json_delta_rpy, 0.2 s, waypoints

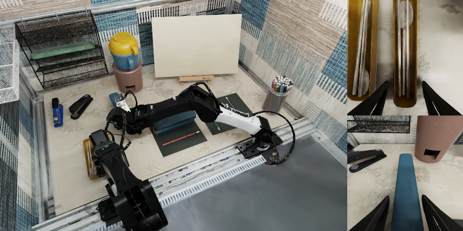R 389 200 47, 90 2 -44, 3 -100 1, 66. L 156 311 18, 40 -2 -91, -2 -100 1, 67. Camera -382 294 851, 61 -28 -74, -42 -91 0

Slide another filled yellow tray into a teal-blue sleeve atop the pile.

{"right": {"position": {"x": 1.1, "y": -0.6, "z": -4.7}, "rotation": {"roll": -0.5, "pitch": 1.3, "yaw": 1.0}}, "left": {"position": {"x": -0.8, "y": 1.4, "z": -2.1}, "rotation": {"roll": 0.5, "pitch": 0.5, "yaw": 0.7}, "grip": 0.73}}
